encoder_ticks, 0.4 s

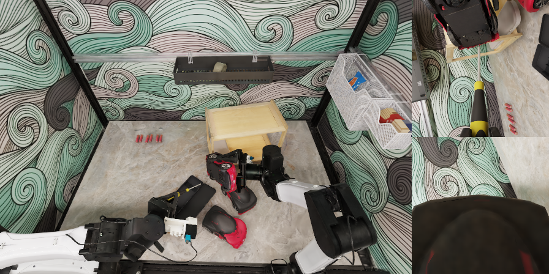R joints 16 91 37 37 -64 100, 303 -61 190, 16 98 -13, -44 -5 -90, 90. L joints -81 48 37 -23 -52 65, 170 85 237, 86 -38 -34, -29 19 -94, 15. Camera -128 -43 859, 66 5 -75, 3 -100 -4
2225,3078,2472,2467,1320,3190,90,1132,2596,2464,1792,1459,2793,15

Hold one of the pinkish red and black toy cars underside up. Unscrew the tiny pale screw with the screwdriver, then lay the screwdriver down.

2251,3168,2509,2624,1269,3287,70,1152,2627,2471,1870,1449,2842,0
